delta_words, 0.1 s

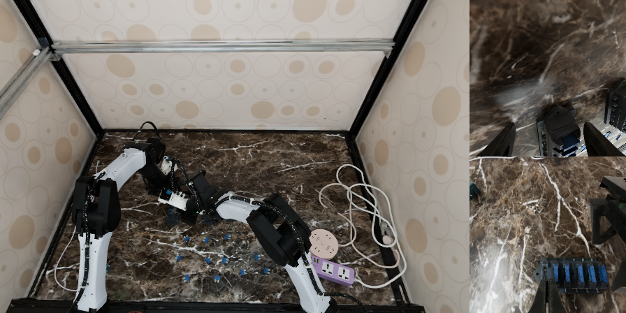R -215 862 431, -76 64 9, 13 2 99, 4. L -244 897 523, 35 93 -12, 92 -37 -14, 69. Camera 929, -1 79 62, 100 1 0

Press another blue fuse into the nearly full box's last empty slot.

R left 5 up 4 away 3 tipaway 1 tipleft 1 close 4 L right 5 down 2 near 9 tipnear 3 tipright 1 open 1
